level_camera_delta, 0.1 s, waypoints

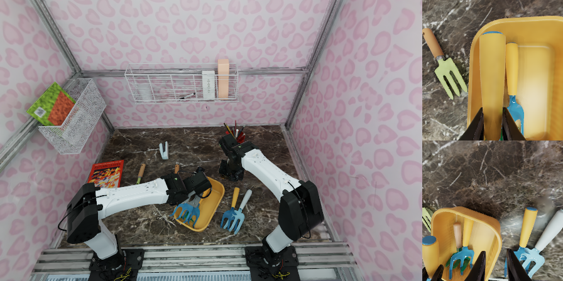R 58 732 431, -18 97 17, 95 22 -21, 26. L -96 762 367, 6 89 44, 90 15 -41, 18. Camera 873, -1 75 66, 100 2 0

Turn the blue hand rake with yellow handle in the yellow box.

R465520478499512495499 L450493499494501489482
